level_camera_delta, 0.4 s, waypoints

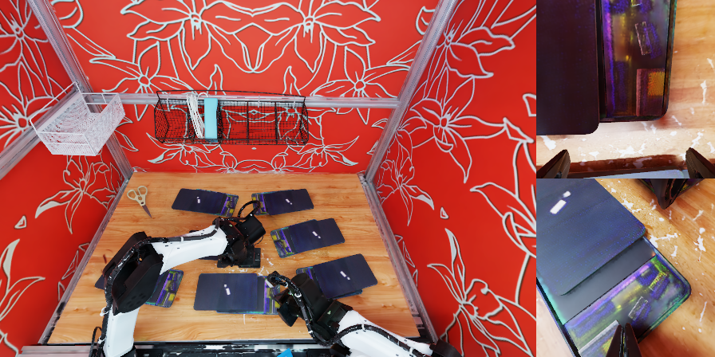R 53 835 286, -54 73 42, 63 1 78, 0. L -70 827 402, 6 98 18, 100 -6 -2, 96. Camera 860, 2 71 70, 100 -3 0

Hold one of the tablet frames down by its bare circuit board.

R501506500500500500500 L486516492496500508500
